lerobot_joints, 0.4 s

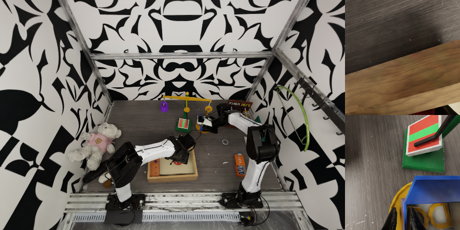R joints 9 112 80 -39 -33 -71, 409 -152 86, 18 57 -80, 98 -13 12, 15. L joints -54 102 69 -45 -8 -38, 220 28 63, 19 -6 -98, -27 -96 1, 78. Camera -123 63 903, 62 -1 -78, -1 -100 0
{"right_j1.pos": 9.1, "right_j2.pos": 112.4, "right_j3.pos": 79.9, "right_j4.pos": -39.2, "right_j5.pos": -32.9, "right_j6.pos": -70.7, "right_grip.pos": 17, "left_j1.pos": -54.0, "left_j2.pos": 102.4, "left_j3.pos": 68.9, "left_j4.pos": -45.3, "left_j5.pos": -8.2, "left_j6.pos": -37.9, "left_grip.pos": 88}

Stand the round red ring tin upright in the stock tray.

{"right_j1.pos": 8.7, "right_j2.pos": 111.6, "right_j3.pos": 81.5, "right_j4.pos": -42.1, "right_j5.pos": -32.6, "right_j6.pos": -70.8, "right_grip.pos": 18, "left_j1.pos": -54.0, "left_j2.pos": 101.3, "left_j3.pos": 69.9, "left_j4.pos": -47.5, "left_j5.pos": -7.9, "left_j6.pos": -37.7, "left_grip.pos": 88}
